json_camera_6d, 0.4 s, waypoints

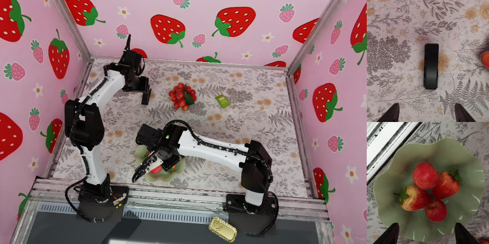R -84 139 842, -20 37 91, -64 -75 16, 66. L -207 -160 1016, 5 7 100, 100 7 -6, 64. Camera 959, 1 -47 -88
{"right": {"position": [-0.084, 0.139, 0.842], "rotation": [-0.741, 0.548, -0.388, -0.641, -0.750, 0.164], "gripper": 0.066}, "left": {"position": [-0.207, -0.160, 1.016], "rotation": [0.075, -0.995, 0.068, 0.996, 0.071, -0.056], "gripper": 0.064}}

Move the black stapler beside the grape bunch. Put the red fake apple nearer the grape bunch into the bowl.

{"right": {"position": [0.027, 0.122, 0.851], "rotation": [-0.972, -0.119, -0.203, 0.034, -0.925, 0.379], "gripper": 0.067}, "left": {"position": [-0.288, -0.060, 0.960], "rotation": [0.069, -0.995, 0.070, 0.997, 0.067, -0.032], "gripper": 0.065}}
